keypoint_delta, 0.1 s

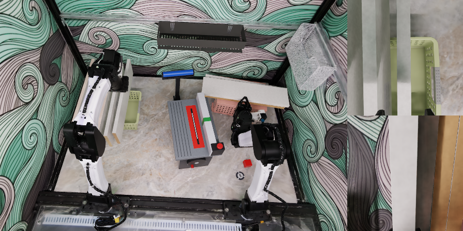R 378 860 613, 33 3 94, -1 100 -2, 15. L -227 767 607, 1 90 44, 100 0 -3, 33. Camera 1000, 2 86 51, 100 -2 0

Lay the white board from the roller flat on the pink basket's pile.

R500502501509460494509525497 L500500500496500500505500500
